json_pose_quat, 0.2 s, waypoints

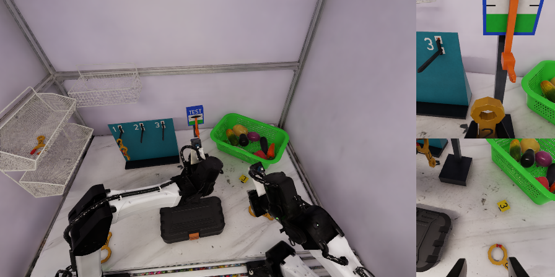R 189 -240 232, 74 16 -65, 30 -95 10, 38. L 370 -46 239, 97 15 -17, 15 -99 -1, 12. Camera -126 -65 822, 69 -5 -72, -8 -100 -1
{"right": {"position": [0.189, -0.240, 0.232], "rotation": [0.018, -0.895, -0.158, -0.417], "gripper": 0.038}, "left": {"position": [0.370, -0.046, 0.239], "rotation": [0.053, -0.762, -0.056, -0.643], "gripper": 0.012}}

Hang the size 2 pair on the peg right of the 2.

{"right": {"position": [0.188, -0.241, 0.233], "rotation": [0.017, -0.894, -0.155, -0.420]}, "left": {"position": [0.374, 0.004, 0.239], "rotation": [0.047, -0.774, -0.056, -0.629], "gripper": 0.000}}
